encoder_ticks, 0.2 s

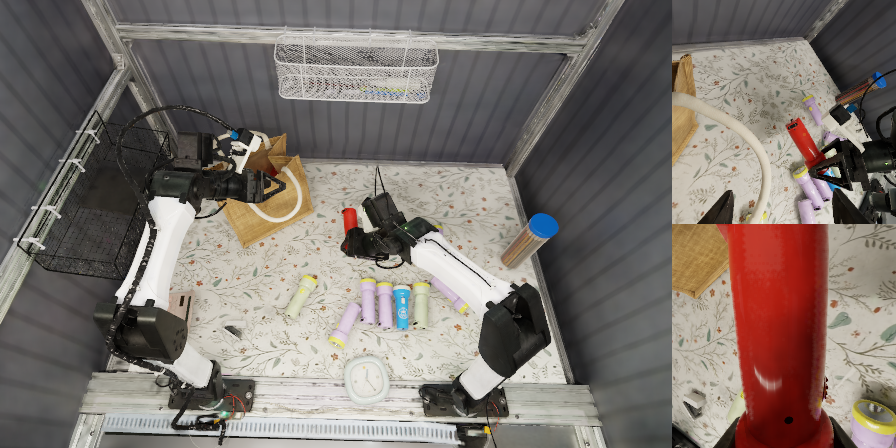R joints 34 97 78 -39 -14 36, 329 -30 157, 27 49 -83, 11 -87 -48, 45. L joints -4 95 100 -54 46 0, 400 158 326, 41 -75 -52, -52 -66 54, 58. Camera -98 6 968, 53 1 -85, 2 -100 0
2432,3150,2933,1604,1889,2460,45,2005,3125,3191,1437,2572,2044,58

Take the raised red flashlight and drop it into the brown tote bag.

2431,3056,2856,1704,1811,2405,0,1978,3132,3222,1354,2657,2008,59
